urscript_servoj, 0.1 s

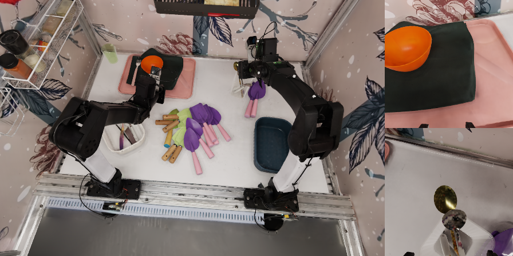R joints 13 105 86 -25 -2 -3, 504 -191 191, 69 18 -70, 26 -97 1, 55. L joints -20 96 42 26 -12 0, 437 184 118, 88 -9 -46, -15 -98 -11, 26. Camera -131 -3 843, 45 2 -89, 7 -100 1
servoj([0.2203, 1.8285, 1.5040, -0.4332, -0.0299, -0.0476]) # right
rq_move(96) # right
servoj([-0.3473, 1.6752, 0.7314, 0.4614, -0.2126, -0.0035]) # left
rq_move(179) # left

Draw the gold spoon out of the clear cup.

servoj([0.2179, 1.8759, 1.5748, -0.4606, -0.0485, -0.1033]) # right
rq_move(93) # right
servoj([-0.4397, 1.6339, 0.6512, 0.6058, -0.3651, -0.0235]) # left
